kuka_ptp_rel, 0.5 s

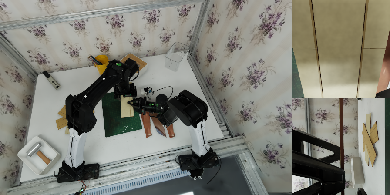R joints 31 121 38 82 -44 91, 312 26 120, 25 97 -2, -3 -2 -100, 27. L joints -37 129 124 -85 0 -37, 347 43 131, -1 0 -100, 1 -100 0, 66. Camera -96 -36 877, 50 -3 -86, -9 -100 -1

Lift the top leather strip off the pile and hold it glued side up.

R: PTP_REL {A1 0.22, A2 0.70, A3 -0.18, A4 1.52, A5 0.14, A6 0.28}
R: GRIP(0.0)
L: PTP_REL {A1 0.00, A2 0.01, A3 -0.03, A4 0.11, A5 0.01, A6 0.01}
L: GRIP(62.4)
